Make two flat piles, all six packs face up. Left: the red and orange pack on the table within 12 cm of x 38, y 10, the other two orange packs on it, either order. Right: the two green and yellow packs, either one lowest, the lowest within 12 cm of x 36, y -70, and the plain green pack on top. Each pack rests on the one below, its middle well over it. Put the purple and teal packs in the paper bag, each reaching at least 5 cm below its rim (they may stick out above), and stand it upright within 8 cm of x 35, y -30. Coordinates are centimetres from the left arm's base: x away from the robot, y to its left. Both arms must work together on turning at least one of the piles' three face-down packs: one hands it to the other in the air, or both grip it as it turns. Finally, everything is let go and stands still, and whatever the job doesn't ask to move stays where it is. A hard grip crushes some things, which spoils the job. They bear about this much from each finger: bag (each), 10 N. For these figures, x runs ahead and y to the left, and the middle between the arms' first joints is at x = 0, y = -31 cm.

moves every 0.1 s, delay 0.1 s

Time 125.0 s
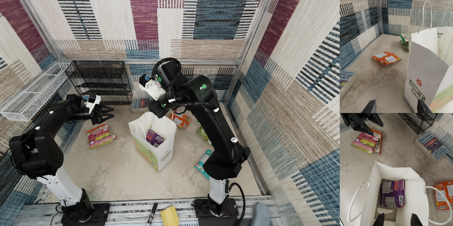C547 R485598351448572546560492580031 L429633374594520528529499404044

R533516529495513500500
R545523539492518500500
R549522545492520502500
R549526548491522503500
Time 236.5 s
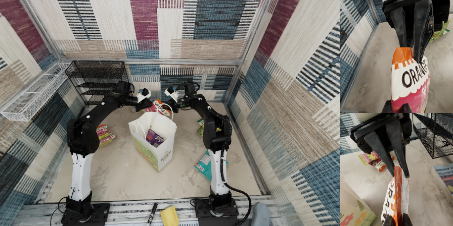C547 R491646401405530505510516598011 L478646404588542521514520403011

R499497500
R499497500 L500498500
R499497499 L500498500
R499497500 L500497500
R500497500 L500497500
R499497500 L500497500
R499497500 L500498500
R500497500 L500497500
R500497500 L499497500
R500497500 L499498500
R500497500 L500498500
R500497500 L500498500
R500497500
R500497500
R500498500
R500498500
R500498500
R500498500
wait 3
R500499500501500500525
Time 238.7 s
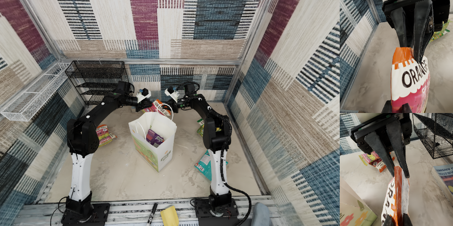C547 R491646400405529505510516598011 L478646404588542522515520403011

R500499500501500500525
R500500501501501499514
R503502504501502497500 L501498499
R504503505501503497500 L501498498
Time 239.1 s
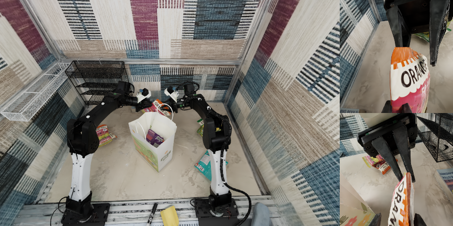C547 R489645399404527502507516599035 L477647404588542522515520403011

R504504504500503497500 L501498498
R504508503498503497500 L501498498
R504508503498503497500 L501498499
R511505502498503498500 L501498499
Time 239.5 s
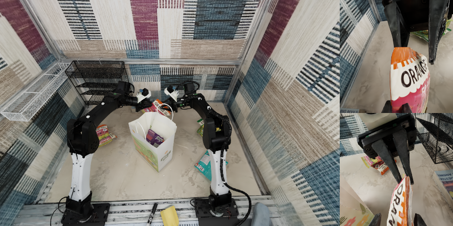C547 R489644400404527503507514599035 L477647404588542522515520403011

R517502500498502498500 L501498499
R525498497 L497498500498499498500
R533493497 L493498501496497497500
R533488497 L483498503491490493500
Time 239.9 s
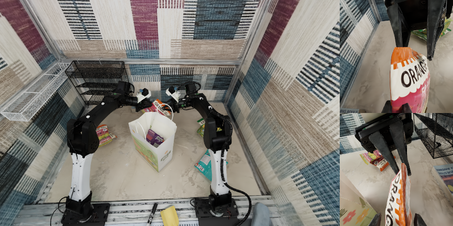C547 R494646400405530505509515598035 L477647404588542522516519403011

R529485495 L473498506487484489500
R519490492499497502500 L460495510482477484500
R511495491497496503500 L454490516481472481500
R504500492496496503500 L450488514480469479500
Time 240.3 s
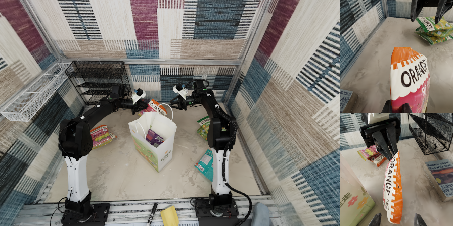C547 R503641401406532508512511599035 L468650404587539530533500406011

R501504494496497504500 L450487512479467478500
R500506497495498504500 L447487507478466478500
R500507498495498504500 L444488504478464479500
R500507498495498504500 L440490500477463479500
